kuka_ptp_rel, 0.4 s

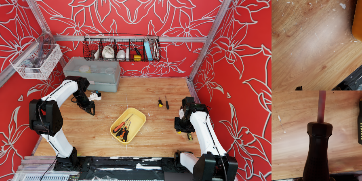R joints -3 63 52 -76 -3 6, 165 -314 130, 6 3 -100, -18 -98 -4, 26. L joints -5 101 84 -83 17 32, 272 234 135, -21 -27 -94, -55 -76 34, 35. Camera -158 -47 850, 66 0 -75, 1 -100 1

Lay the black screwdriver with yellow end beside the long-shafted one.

R: PTP_REL {A1 -8.58, A2 0.65, A3 -6.69, A4 7.69, A5 0.32, A6 -12.54}
R: GRIP(0.0)
